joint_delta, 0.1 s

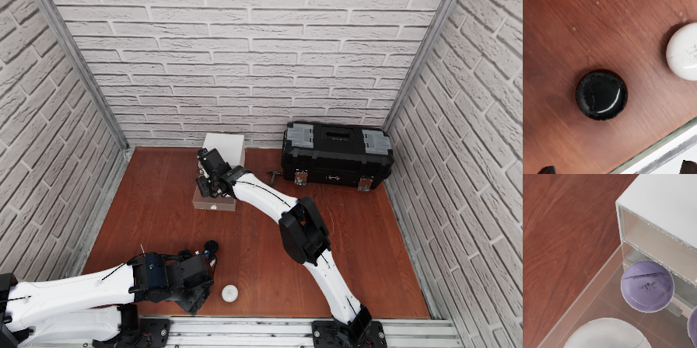R joints 45 135 120 -32 3 11, 448 134 133, 52 45 -73, 57 -82 -11, 50. L joints -67 62 41 -59 -9 -31, 95 137 93, 20 -11 -97, -58 -81 -3, 71. Camera -116 -48 884, 63 -1 -78, 1 -100 1

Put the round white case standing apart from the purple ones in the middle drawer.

R498533563469493499489 L452611548563461351501
